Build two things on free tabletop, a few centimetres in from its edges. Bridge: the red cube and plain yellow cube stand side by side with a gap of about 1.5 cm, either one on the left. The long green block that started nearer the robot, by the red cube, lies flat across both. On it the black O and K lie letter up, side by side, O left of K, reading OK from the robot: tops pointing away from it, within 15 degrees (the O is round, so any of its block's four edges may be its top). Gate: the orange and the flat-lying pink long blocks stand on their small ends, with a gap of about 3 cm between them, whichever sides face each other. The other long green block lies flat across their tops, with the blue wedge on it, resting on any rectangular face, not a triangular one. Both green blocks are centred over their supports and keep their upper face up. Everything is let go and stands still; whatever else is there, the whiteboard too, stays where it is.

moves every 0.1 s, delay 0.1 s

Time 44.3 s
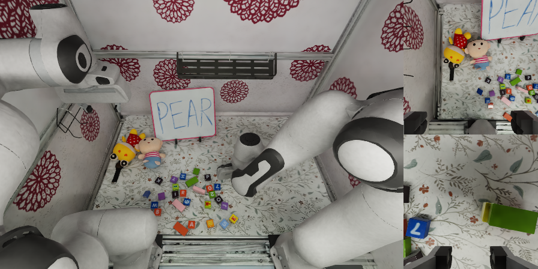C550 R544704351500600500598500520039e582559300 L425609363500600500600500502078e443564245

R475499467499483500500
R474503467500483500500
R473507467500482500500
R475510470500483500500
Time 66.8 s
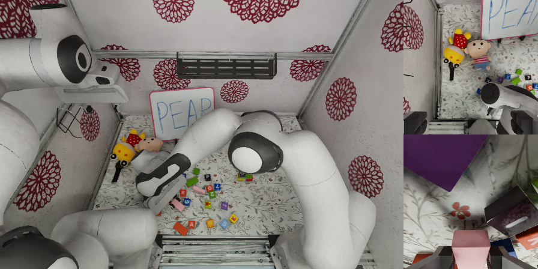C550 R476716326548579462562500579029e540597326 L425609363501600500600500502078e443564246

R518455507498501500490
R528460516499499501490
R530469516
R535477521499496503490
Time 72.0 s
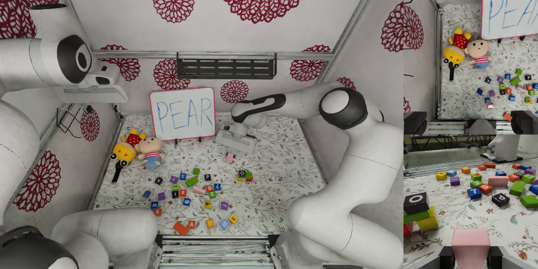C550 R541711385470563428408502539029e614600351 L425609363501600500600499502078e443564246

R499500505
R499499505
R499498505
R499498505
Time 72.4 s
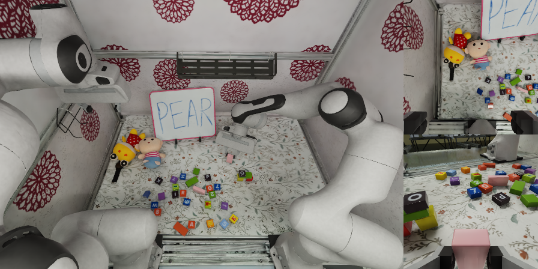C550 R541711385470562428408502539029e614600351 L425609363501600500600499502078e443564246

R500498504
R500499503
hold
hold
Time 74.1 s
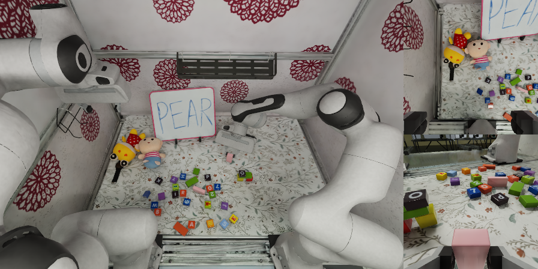C550 R540711386470561426408501538029e614602352 L425609363501600500600499502078e443564246

hold
hold
hold
hold
R499501500
R499502499
R499502499
R499502499
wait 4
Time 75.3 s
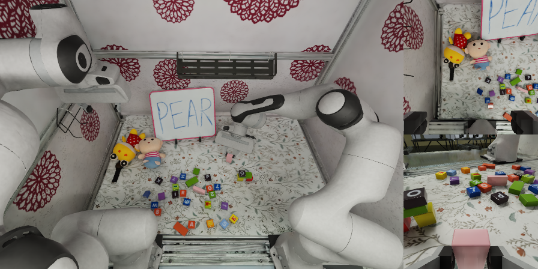C550 R540712386470561427408501538029e614603352 L425609363501600500600499502078e443564246

hold
R501500499500500500531
R501500499500500500531
R501500499500500500524
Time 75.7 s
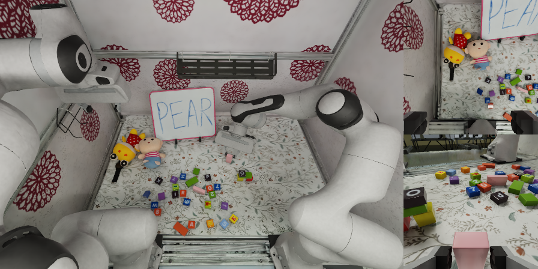C550 R540712386470561427408501539046e614603352 L425609363501600500600499502078e443564246

hold
hold
hold
hold
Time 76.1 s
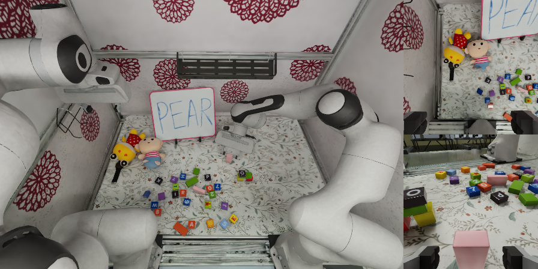C550 R540712386470561427408501539058e614603352 L425609363501600500600499502078e443564246

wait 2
R500493498
R500487496498501500500
R500479496
R500471496
R498466493500504499500
R496464489502507498500
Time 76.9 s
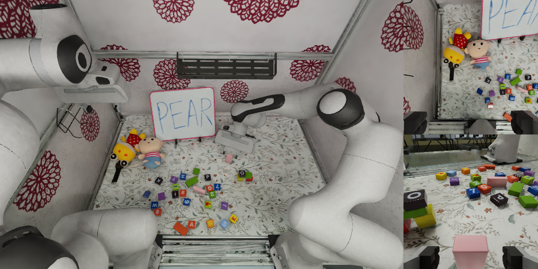C550 R540710386470561427408500538058e614601352 L425609363501600500600499502078e443564246

R490468481504512496500
R485474474506517494500
R481481466508521492494
R479486461510523490494
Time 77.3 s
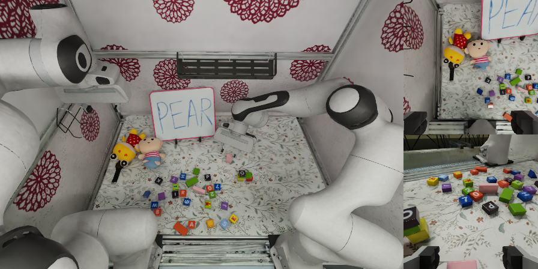C550 R536704383464565434412498547057e615593347 L425609363501600500600499502078e443564246

R479490458510524488500
R479493456511525487505
R480495457511525486500
R481496458510526485500
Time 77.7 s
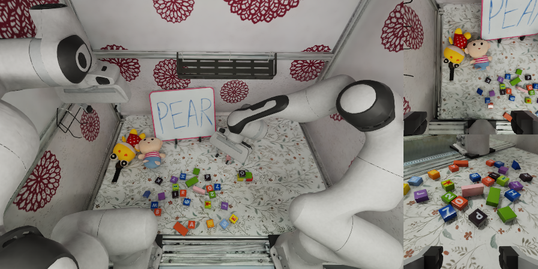C550 R526703373456575451424497565052e612583339 L425609363501600500600499502078e443564246

R482496458509526484500
R482496459508527484500
R480496459508527483500
R479496460508527482500
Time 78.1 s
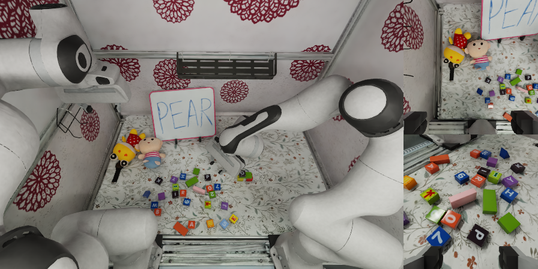C550 R519703362455584469441498581052e603575332 L425609363501600500600499502078e443564246

R479496461507527482500
R478496462507527482500
R479496464506527482500
R479496466506528482500
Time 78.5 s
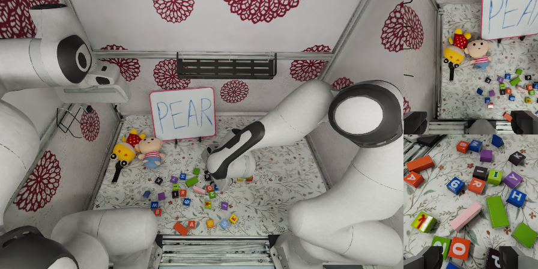C550 R511703349463592484461501592052e588569324 L425609363501600500600499502078e443564246

R478495467505528483500
R477494467505528484500
R475493465504528484500e463490444
R474494463503529484500e471494452
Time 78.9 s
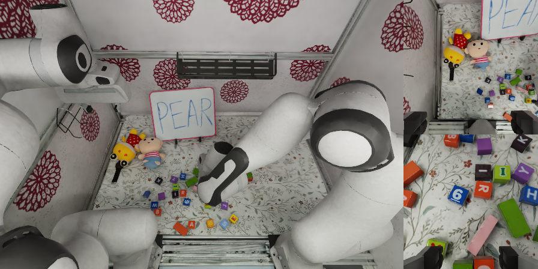C550 R504705339477597494482502598052e572565311 L425609363501600500600499502078e443564246

R473496460501530483500e476497460
R471497459500531482500e478500468
R468498461499532482500
R468499463499531483500
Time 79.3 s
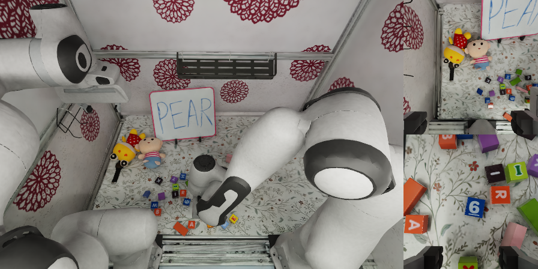C550 R497705326491600499506501600052e564565301 L425609363501600500600499502078e443564246

R468501467498529483500
R469505469497528484500
R469510470495528484500
R469513470494527484500
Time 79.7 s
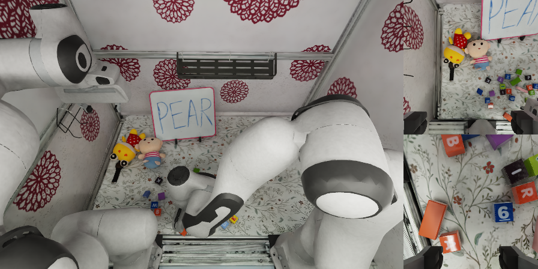C550 R489704314506600497531501595052e559566296 L425609363501600500600499502078e443564246

R476512479495521488500e473517506 Le500501499
R482509486496514493500e482513509 Le500501499
R488506491497510495500
R493503495498508496500e494506509 Le500501499
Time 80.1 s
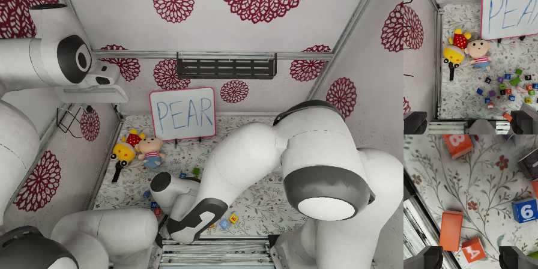C550 R484707309515599493545500589052e553569296 L425609363501600500600499502078e443564246

R495500498498507497500e498504510 Le500501499
R495499499499506498500e500503511 Le500501499
R496498500499505498500e500503512 Le500501499
R496499500499504497500e500503513 Le500501499
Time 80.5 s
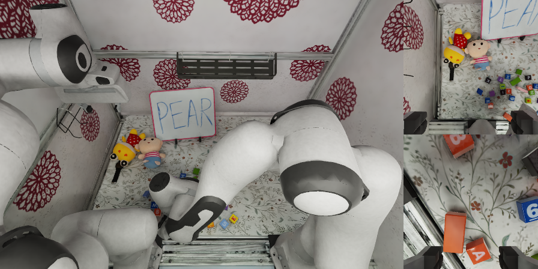C550 R483708308515598491548501588052e552570298 L425609363501600500600499502078e443564246

R496499499500503498500e500503513 Le500501499
R496500500e500503513 Le500501499
R498501499e501503512 Le500501499
R495506492498505497500
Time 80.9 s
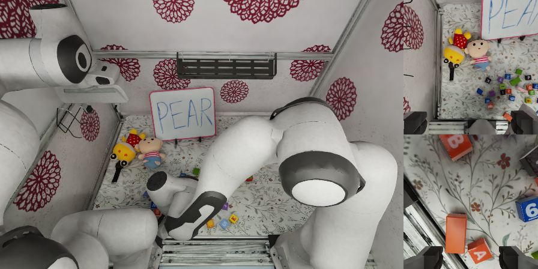C550 R482707308516598490551500586052e553571302 L425609363501600500600499502078e443564246

R496505492498505497500e495507510 Le500501499
R496504494498503498500e496506510 Le500501499
R497503497e499504511 Le500501499
Re502503511 Le500501499
